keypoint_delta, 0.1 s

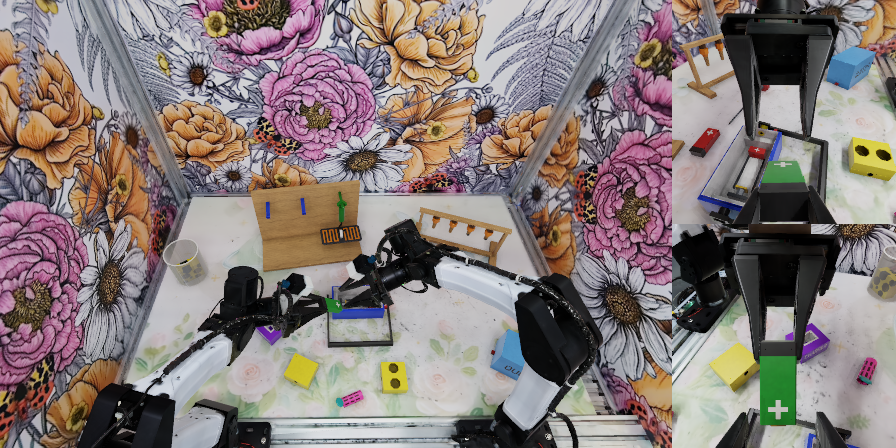R 29 709 391, -88 39 -25, -27 -1 96, 39. L -34 713 369, 93 26 26, 27 0 -96, 26. Camera 880, 0 76 65, 100 0 0

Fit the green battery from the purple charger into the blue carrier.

R487505497501499498499498507 L500500500497499511503499490
